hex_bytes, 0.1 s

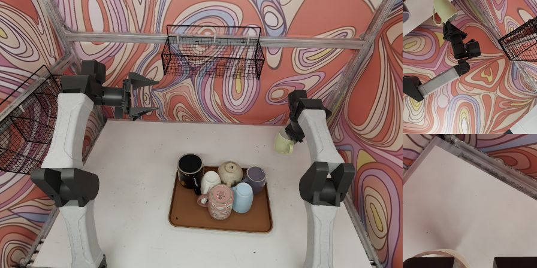R 381 659 584, 46 83 31, 50 4 -86, 6. L -138 367 509, 96 21 17, -1 -60 80, 74. Camera 790, 0 72 69, 100 1 0

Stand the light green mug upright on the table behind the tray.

7CD8088517E58187F6FFF800800800800800800002
